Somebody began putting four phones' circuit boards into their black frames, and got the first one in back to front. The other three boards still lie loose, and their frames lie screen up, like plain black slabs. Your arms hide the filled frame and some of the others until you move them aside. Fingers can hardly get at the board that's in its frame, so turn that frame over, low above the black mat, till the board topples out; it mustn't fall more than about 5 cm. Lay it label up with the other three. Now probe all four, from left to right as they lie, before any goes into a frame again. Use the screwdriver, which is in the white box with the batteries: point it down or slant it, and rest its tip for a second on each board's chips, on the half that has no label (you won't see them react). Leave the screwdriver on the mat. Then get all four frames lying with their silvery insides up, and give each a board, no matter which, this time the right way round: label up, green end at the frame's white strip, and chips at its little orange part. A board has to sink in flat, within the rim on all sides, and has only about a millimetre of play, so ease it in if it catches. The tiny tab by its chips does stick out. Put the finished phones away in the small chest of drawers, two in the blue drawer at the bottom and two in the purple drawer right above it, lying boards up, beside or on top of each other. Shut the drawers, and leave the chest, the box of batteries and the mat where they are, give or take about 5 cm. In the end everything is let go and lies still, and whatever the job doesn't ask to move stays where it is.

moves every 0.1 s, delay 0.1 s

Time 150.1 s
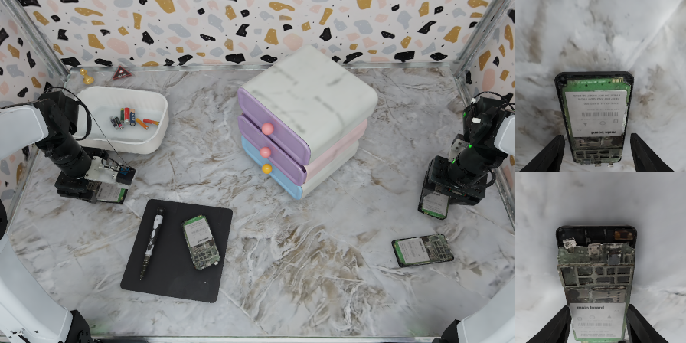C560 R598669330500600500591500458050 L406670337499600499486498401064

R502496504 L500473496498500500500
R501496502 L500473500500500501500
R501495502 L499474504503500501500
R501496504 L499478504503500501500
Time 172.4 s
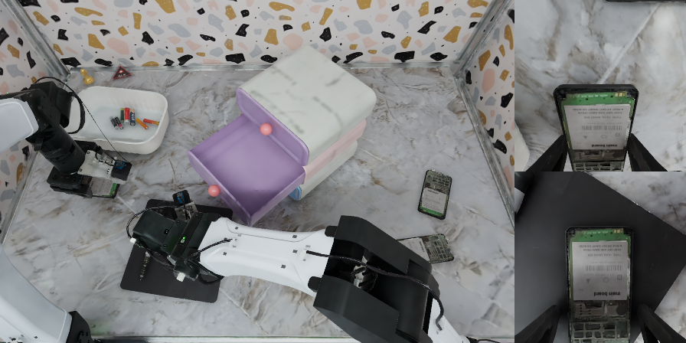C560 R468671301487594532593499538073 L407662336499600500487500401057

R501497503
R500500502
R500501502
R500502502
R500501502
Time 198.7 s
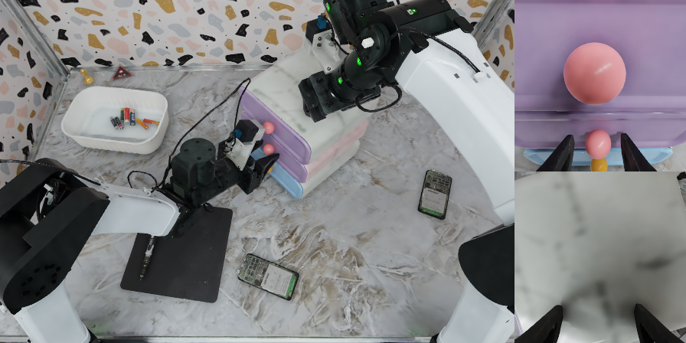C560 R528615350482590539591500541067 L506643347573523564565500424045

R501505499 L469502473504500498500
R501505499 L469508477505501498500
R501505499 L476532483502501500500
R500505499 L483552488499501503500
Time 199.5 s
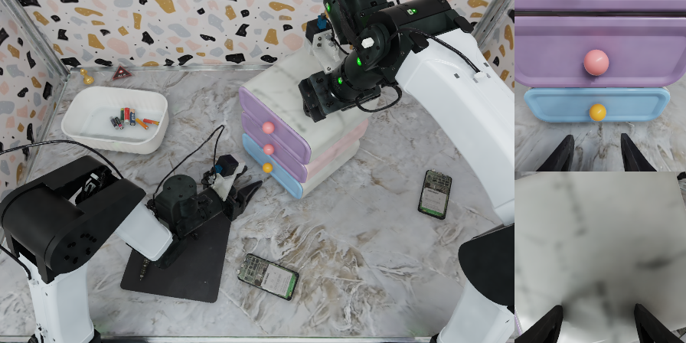C560 R528615350482590539591500541067 L497659339574522564566500425045

R501505499 L491514493497501504500
R501505499 L491514493496501504500
R501505499 L494516494495501505500
R500505499 L497519496494501505500
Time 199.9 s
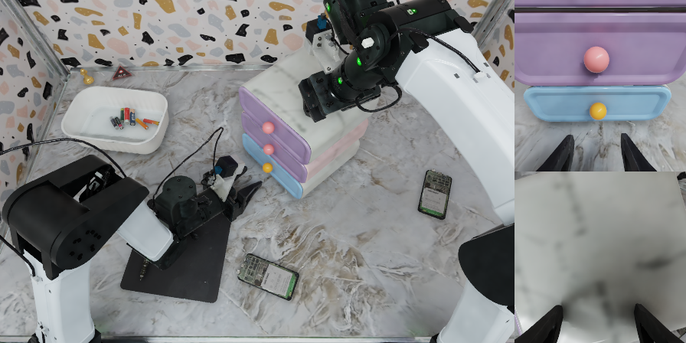C560 R528615350482590539591500541067 L497659339574521564565501424045

R500505499 L504520501494500505500
R501505499 L511519508494500505500
R501505499 L517517512495500504500
R501505499 L519516513495500504500
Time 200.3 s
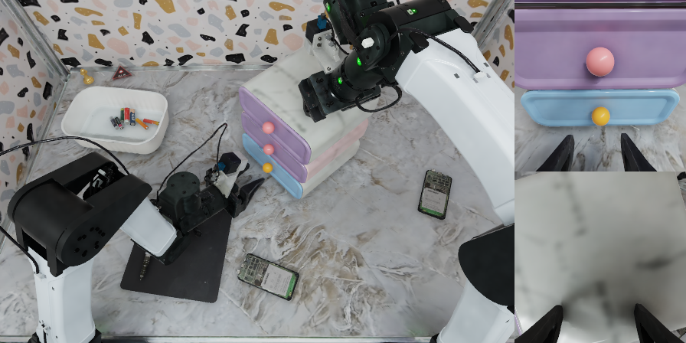C560 R528615350482590539591500541067 L500659343574520564565501424045

R500505499 L514517507495500504500
R500505499 L509517504495500504500
R501505499 L502518499494499504500
R501505499 L499518498494499504500
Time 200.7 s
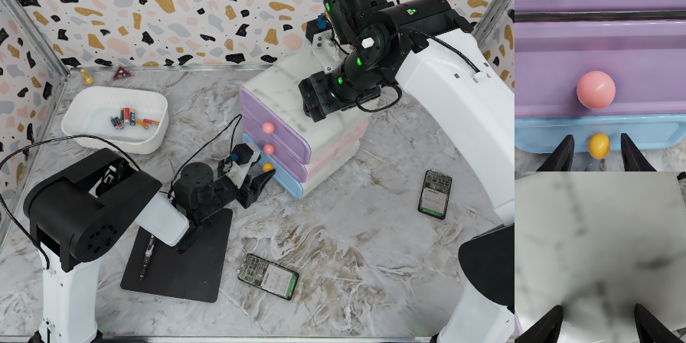C560 R528615350482590539591500541067 L505658346575519563564502423045

R501505499 L498518496494499504500
R500505499 L497517496494499504500
R501505499 L497517496494499504500
R501505499 L497517496494499504500
R501505499 L498515496495500504500
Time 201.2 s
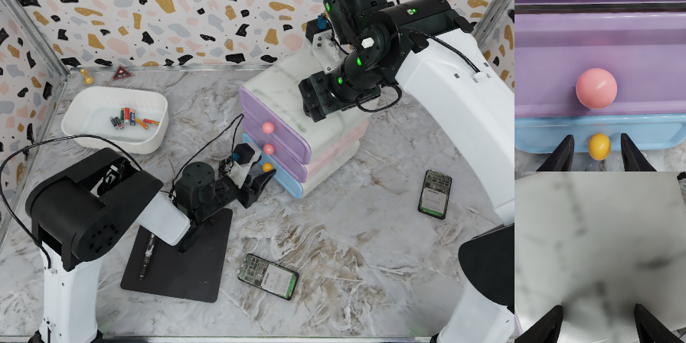C560 R528615350482590539591500541067 L505659346574521563565502424045

R500505499 L498512497496500503500
R500505499 L499508497497500502500
R501505499 L499504498
R501505499 L499502498
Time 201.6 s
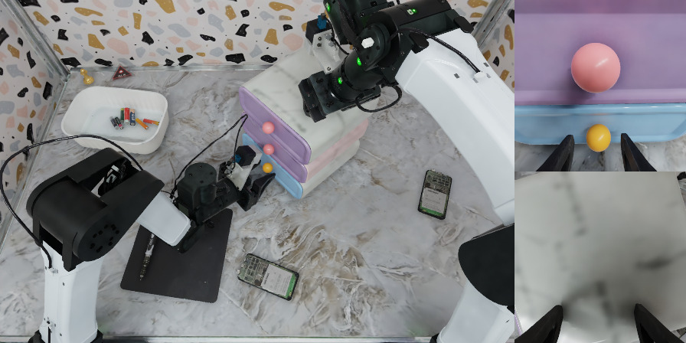C560 R528615350482590539591500541067 L504662346574525563565501424045

R501505499
R501505499
R501505499
R500505499
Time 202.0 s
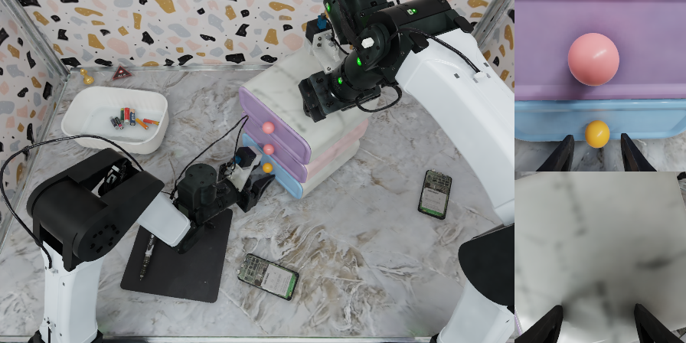C560 R528615350482590539591500541067 L504663345574526563565500424045

R500505499 L500498500
R501505499 L500498501
R501505499 L500497501
R501505499 L500497501
R501505499 L500498501
R501505499 L501498501
R500505499 L502497502
R500505499 L503497503501500499492
R500505499 L505497504501500499492
R501505499 L506497505501500499495
R501505499 L506497505
R501505499 L505499504501500500472
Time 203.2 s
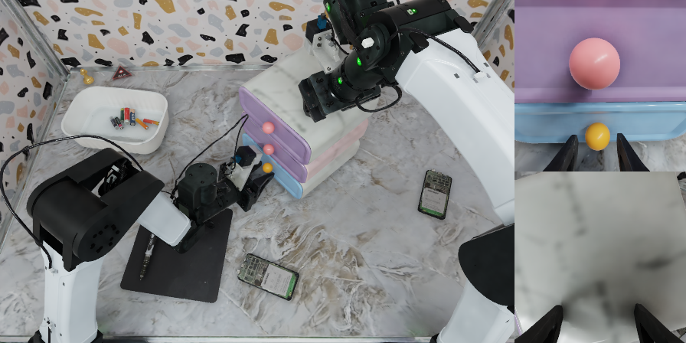C560 R528615350482590539591500541067 L505662346574525563565500424037

R501505499 L504501502500500500473
R501505499 L504501502500500500487
R500505499 L503501502500500500488
R500505499 L502501503500499500488
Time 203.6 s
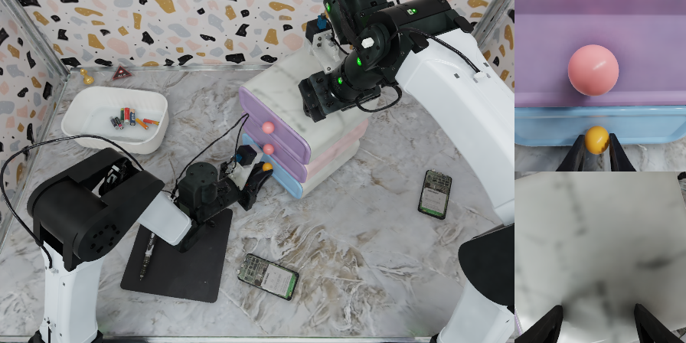C560 R528615350482591539591500541067 L505662346574525563565500424022

R500505499 L500501503500499500488
R501505499 L495501499
R501505499 L491501495
R501505500 L483504487499500502490
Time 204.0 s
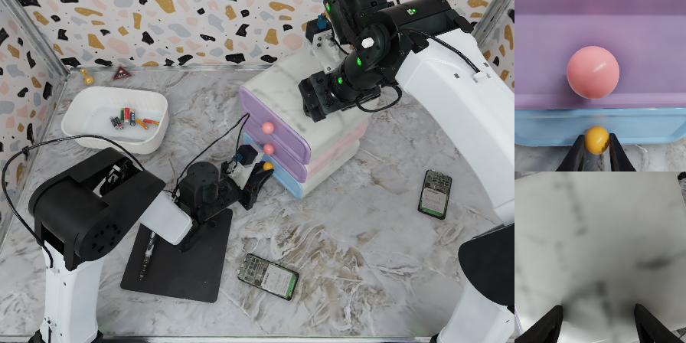C560 R528615350482591539591500541067 L505662346574524563565500424022

R501505499 L476506479497500503490
R501505499 L468512470492501507490
R501505500 L463519465487501511490
R501505500 L460523461483502515490
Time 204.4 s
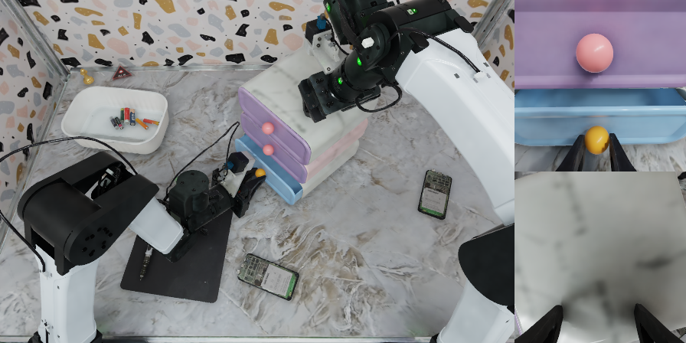C560 R528615350482591538591500542067 L498662340573527563566501425022

R501505500 L458526459480502518490
R501505500 L458525459479502519490
R501505500 L457524458480502518490
R501505500 L461519463483502515490
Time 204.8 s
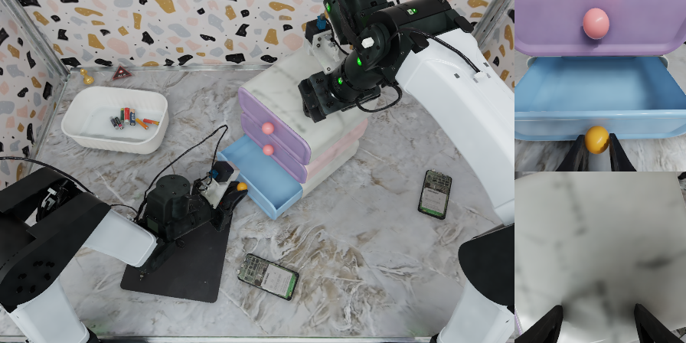C560 R528615350482591538591500542067 L488662331568543559565501424022

R501505500 L465514467487501512490
R501505500 L474508477492501508490
R501505500 L480503484496501505490
R501505500 L487503490497501503490
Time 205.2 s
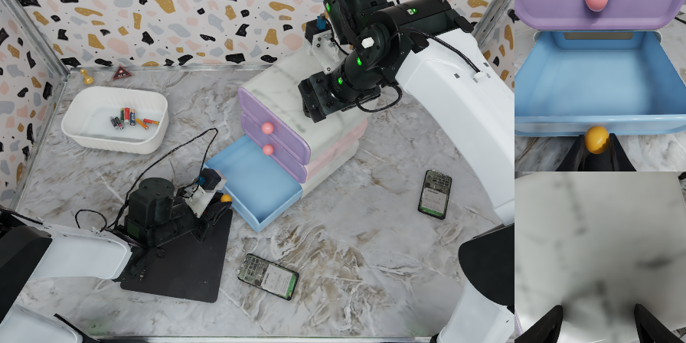C560 R528615350482591538591500542067 L481662325565551556565501424022

R501505500 L490503492498501502490
R501505500 L492503493
R502505501 L492503494
R502505501 L492503494
R501505500 L492503493
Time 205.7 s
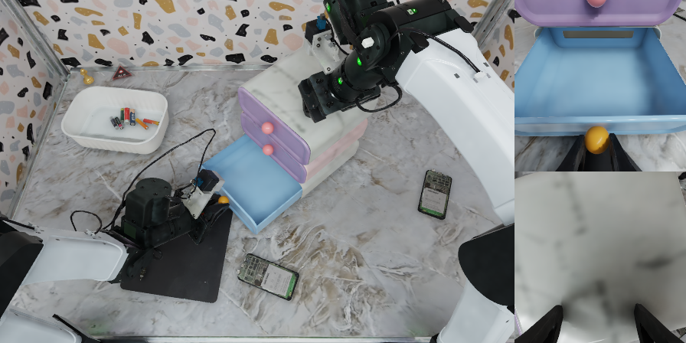C560 R528615350482591538591500542067 L480662325565552556565501424022

R501505500 L494503494
R501505500 L496503496
R502505500 L498503498
R501505500 L499502498
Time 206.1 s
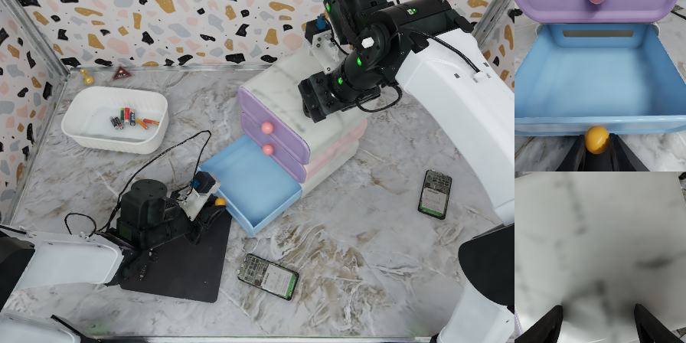C560 R528615350482591538591500542067 L479662324565552555565501424022

R501505500 L499502498
R501505500 L499502498
R502505501 L500502498
R502505501 L500502499
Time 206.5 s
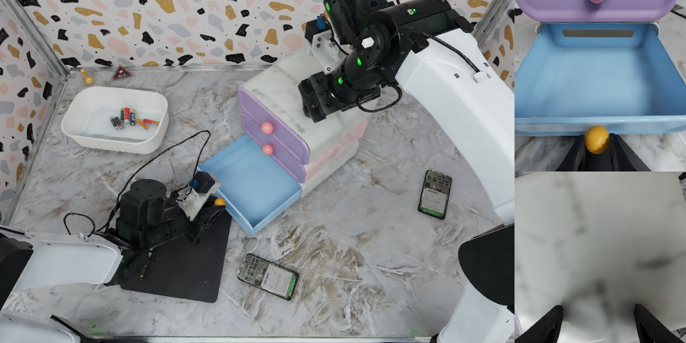C560 R528615350482591538591500542067 L479662324565552555565501424022

R501505500 L500502499
R501505500 L500502499
R501505500 L500502499
R501505500 L500502499
R501505500 L500502499
R503500496 L500502499499500501523
R506495492497502499500 L500502499499500501523
R510484483495502498500 L501500500500500500516
R514472475494502497500 L503493505503499498500
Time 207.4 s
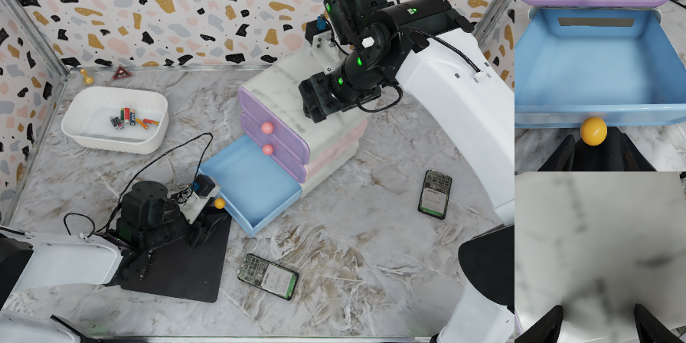C560 R529615348483592535591500542067 L477665322563557552564499424044

R509464485500502500500 L500490504505499497500
R502456498509502504500 L497491500504500498500
R498459509513502506500 L489493492503500498500
R496465513514502506500 L483492486503501498500
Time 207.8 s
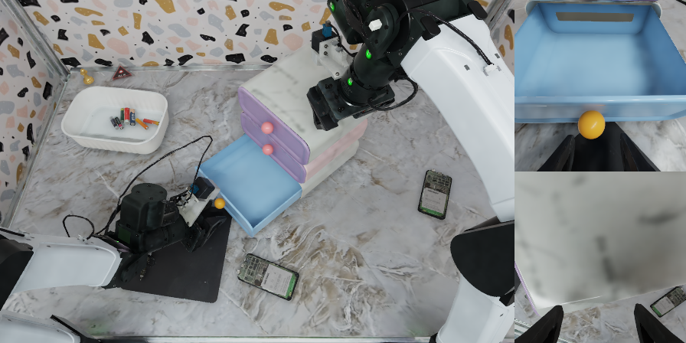C560 R532612341488596525591501542067 L476665320563557553565499424044

R495469515514502506500 L483492487503501498500
R494471516514502506500 L488492491503501498500
R491470513516499507500 L495493497503501498500
R487468509518497508500 L499494499502501498500
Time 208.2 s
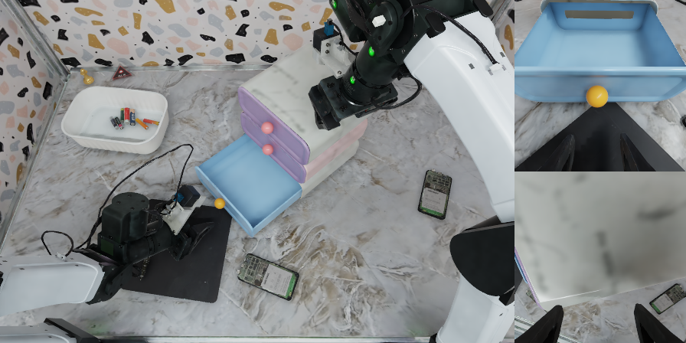C560 R532611340488596524591501542067 L471664317563556555566500425044

R485472492517492508523 L501495500502501498500
R483473474517487508523 L502494501502501498500
R479478457517482509513 L502494501502501498500
R475483451517479510500 L502493502502501498500
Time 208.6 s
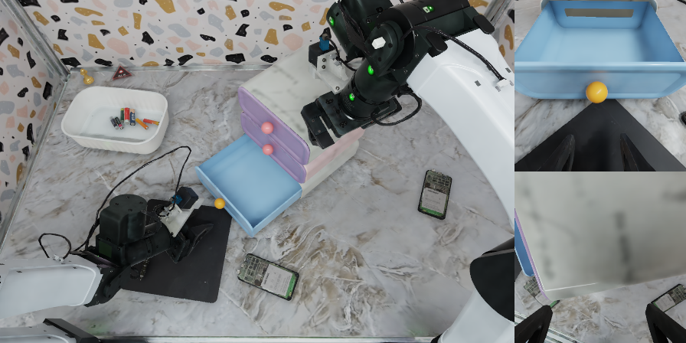C560 R531614330487596524586499551088 L470664316563556555566500425044

R469495453516478511500 L502494502502501498500
R465506458516478511500 L502495502
R461517464515479512500 L501497502
R458523469514480513500 L501497502
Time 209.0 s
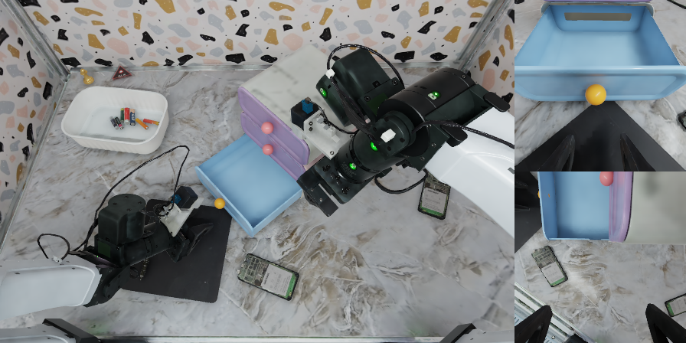C560 R526624308482596520571499570088 L471664316564555554565500424044

R454526476514481515500 L501497502
R450528481514482516500 L501498502
R448532485513483517500 L500499501
R446533487512484518500 L500499501
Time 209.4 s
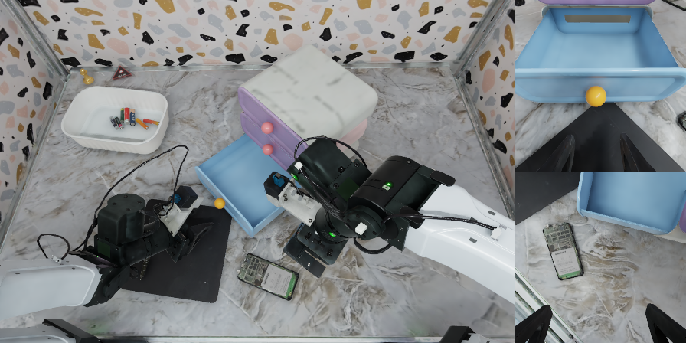C560 R520641295479597515557499582088 L471663317564554555565500424044

R448534490511486517500
R450535492509487516500
R457531497507490514500
R463525500506493513500
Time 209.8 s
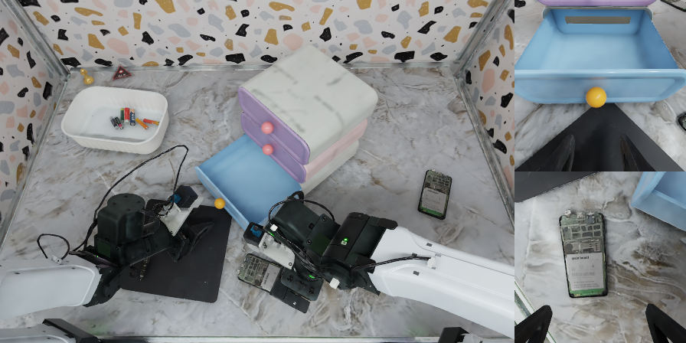C560 R513660286477597512543500590088 L471663317564554555565500424044

R468514506507496513500
R472508508506498513500
R477503509506499512500
R479501509505500511500
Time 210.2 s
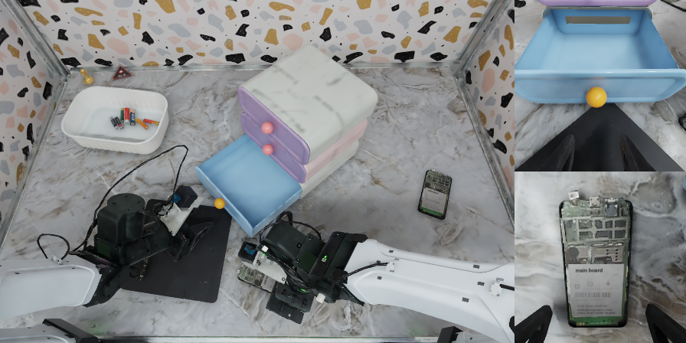C560 R512672283477597510539500592088 L471663317564554555565500424044

R481497508505500511500
R485498505504500508500
R489498504503500506500
R491498503502500505500
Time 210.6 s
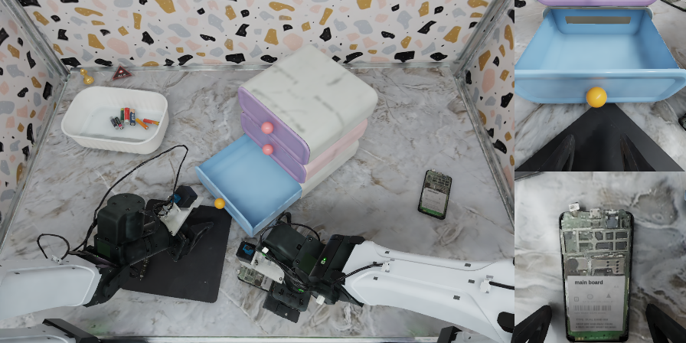C560 R510672284473596511539500592088 L471663317564554555565500424044

R491498503502500505500
R491498503502500505500
R491498503502500505500
R491498503502500505500
R492498503502500505500
R494498502502500504500
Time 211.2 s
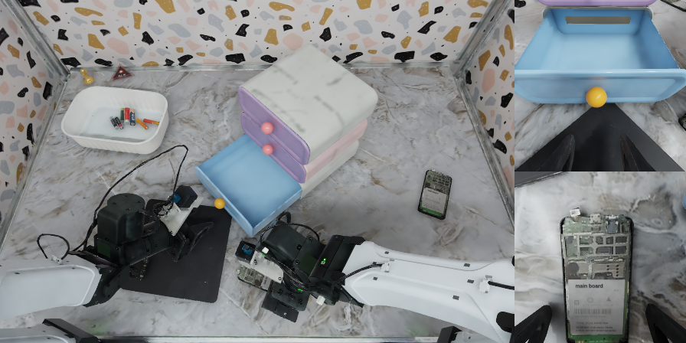C560 R508672284471595512538500592088 L471663317564554555565500424044

R495498501501500503500
R497498501
R498498501
R498498501
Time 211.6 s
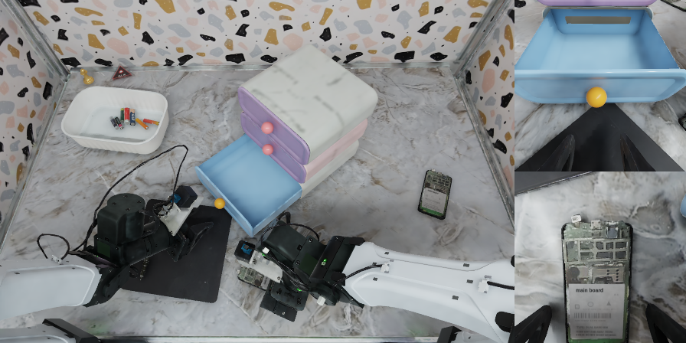C560 R508672285470594512538500592088 L471663317564554555565500424044

R498498501
R499498500
hold
hold
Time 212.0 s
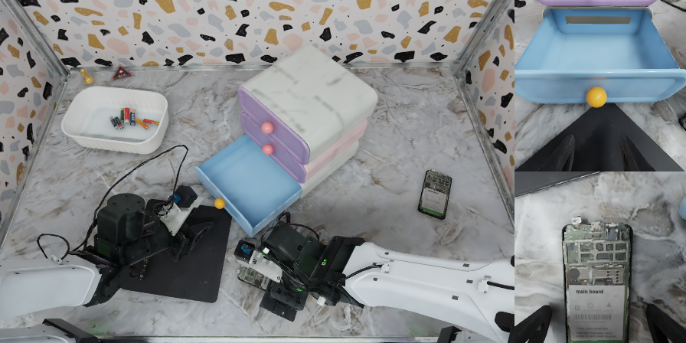C560 R507672285469594513538500592088 L471663317564554555565500424044

hold
hold
R499499500500501500460 L495503499496498502500
R500499500500501500460 L491507498492496503500
R500499500500500500478 L475514492481490509500
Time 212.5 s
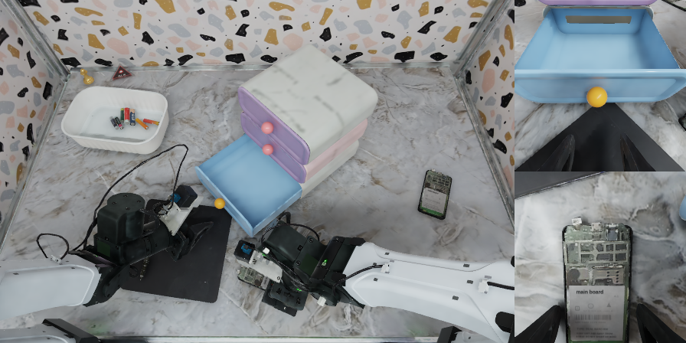C560 R507672285469594513538500592064 L470663317564554555565500424044

R499499500501500500492 L460523484470484514500
R499499500501500500492 L447517487466476517500
R499499500501500500492 L439512489463472519500
R500498501 L435505493463469519500
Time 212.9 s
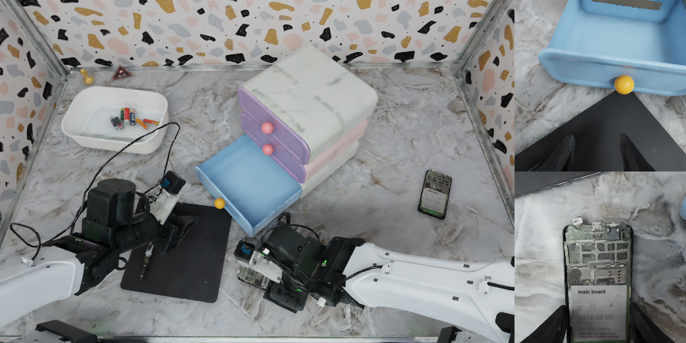C560 R507672285469594513538500592057 L459661320547571552579493439044

R500497501500500500460 L433499495463467519500
R501492500 L434496497464467518500
R503487499499500499490 L435497497463467518500
R507477496499502496490 L441498499467469516500
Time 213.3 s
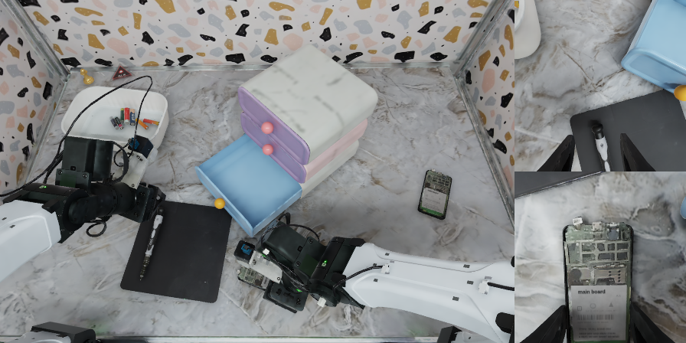C560 R508672284470595512539500592057 L440653328521588542595493469044

R509469494498503494490 L448496501472472514500
R499454499499507495490 L462498503481479509500
R489442506501512498490 L474499506488484506500
R477436522503518501490 L485505499492490504500
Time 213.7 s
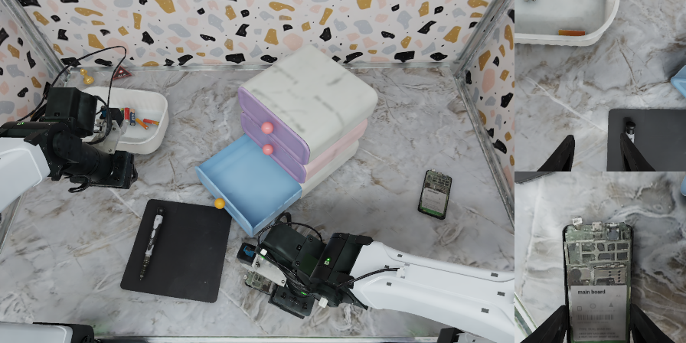C560 R510662281477597509542501591057 L428648334505595531600497492044

R471436533504522503490 L491507494493494503500
R471449551504524503490 L493509491493496503500
R472464564502524502490 L494509492494496503500
R481482576501522502490 L495508494495497503500
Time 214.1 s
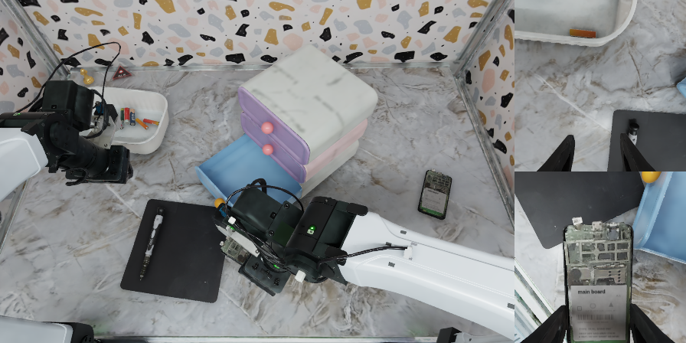C560 R498645293476595517559501581057 L427648334504596529600497494044

R485488583502520502490 L495508494495497503500
R488494579504516504490 L496506495496498502500
R488497574505512505490 L497504496497498502500
R493503560506508505490 L499501499
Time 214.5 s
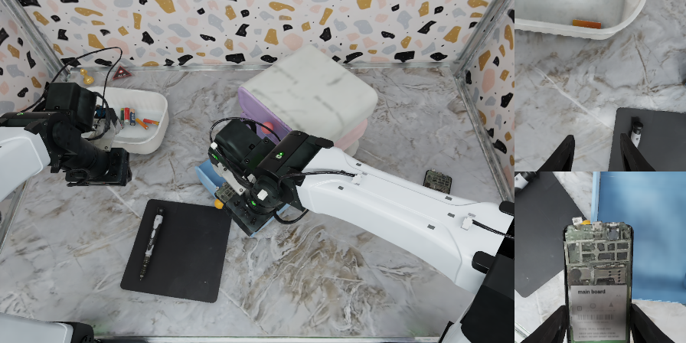C560 R495644314479596520572501570057 L426650333502597526600499497044

R496506552507505506490
R497510540507502506490
R496512533508500506490
R495520526507499505490
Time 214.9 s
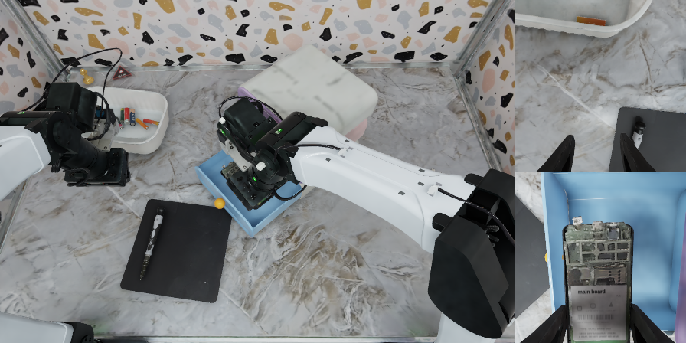C560 R496649326479595524577501564057 L425650333500597525600500498044

R495527520506499504490
R494530518505499504490
R494530518505500504490
R493526517505500504490
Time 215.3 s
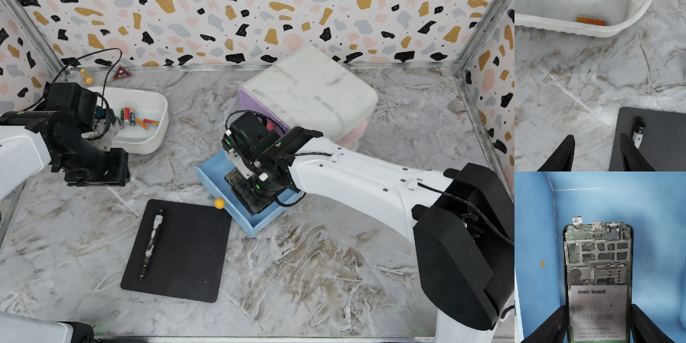C560 R497660326480595524576500565057 L425650333500597525600500498044

R493523515504499504490
R494518513504499503490
R495513512503500503490
R496508512503500503490
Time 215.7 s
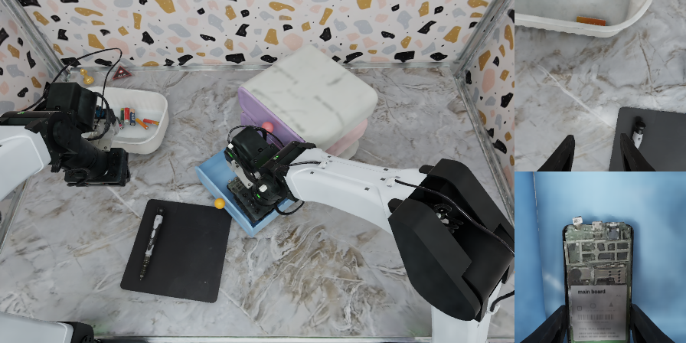C560 R497668326480595523576500565057 L425650333500597525600500498044

R497505511503500502490
R497502511503500502490
R496501512503500502490
R496501512503500503490
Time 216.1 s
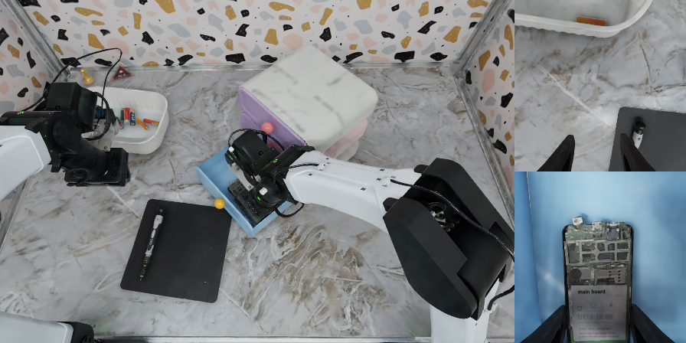C560 R497669326481595523576500565057 L425650333500597525600500498044

R496501512503500503490
R496500512503500503490
R496500512503500503490
R496499510502500502490
R497498508
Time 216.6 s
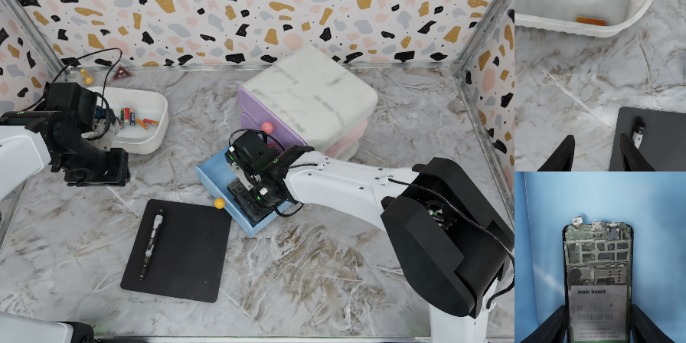C560 R497670327479595524576500565057 L425650333500597525600500498044

R497498506
R498498505
R498498503
R499498501
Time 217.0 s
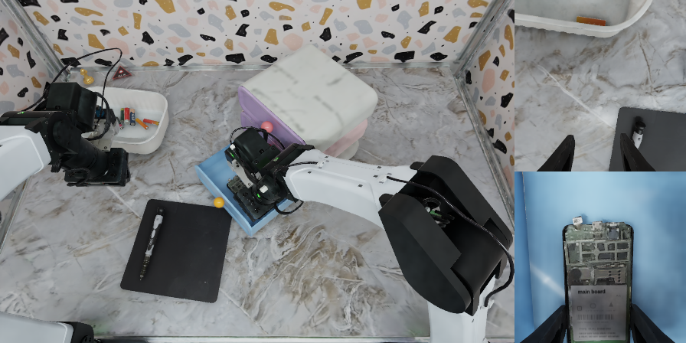C560 R497670329479595524576500565057 L425650333500597525600500498044

R499498501
R499498501
R499498500
hold
hold
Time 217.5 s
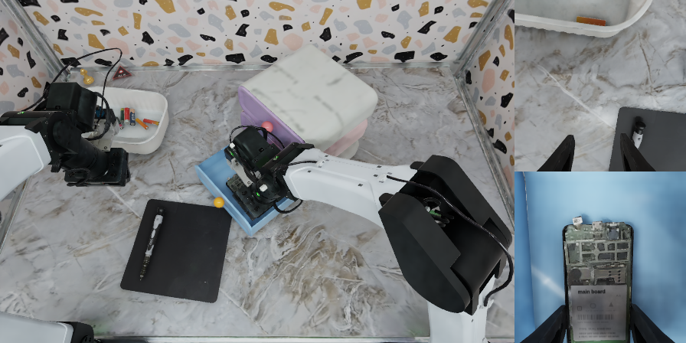C560 R496670329478594525576500565057 L425650333500597525600500498044

hold
R500500499500500500514
R500500499500500500510
R500498499500500500509
R500496499
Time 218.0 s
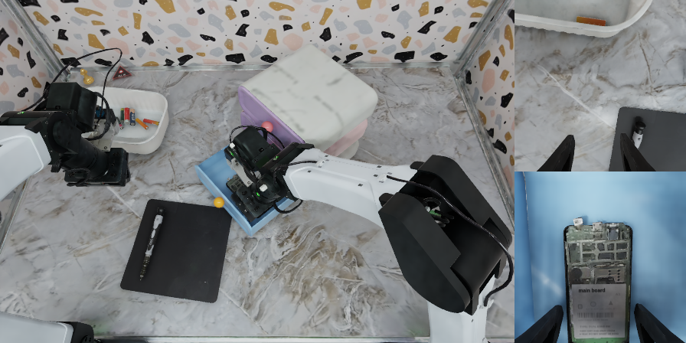C560 R496670329478594525576500565067 L425650333500597525600500498044

R503490496499500499500
R506483493497500498500
R509471490496500496500
R510460489496500496500
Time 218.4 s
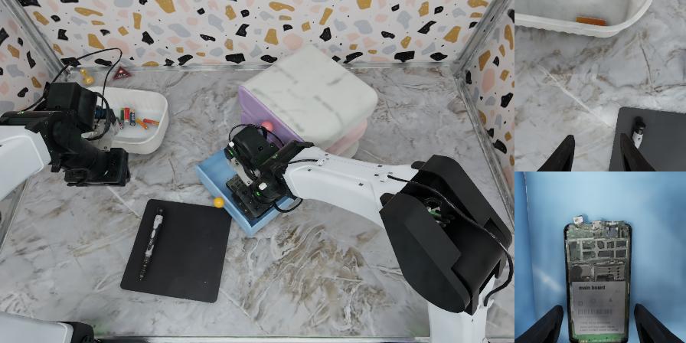C560 R497668328480595523576500565067 L425650333500597525600500498044

R507449489498500497500
R503443488
R503444482500501499500
R505446477500503498500
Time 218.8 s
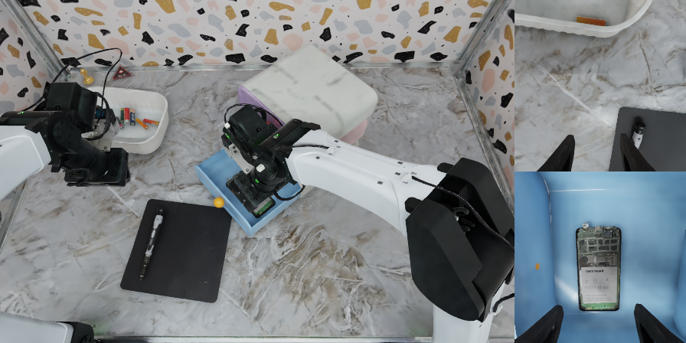C560 R497655329481596522576500565067 L425650333500597525600500498044

R516448465499506497523
R525447460499510497523
R543446454500514497512
R556447451500517496500
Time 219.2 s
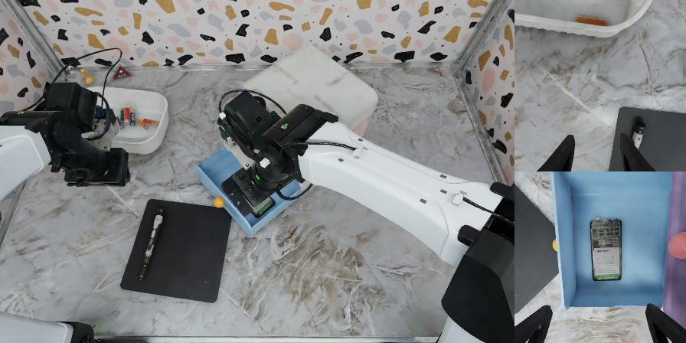C560 R500637320481595525579500561088 L425650333500597525600500498044

R567455449499520495500
R571461451498522495500
R574470456497523495500
R576475460498524496500
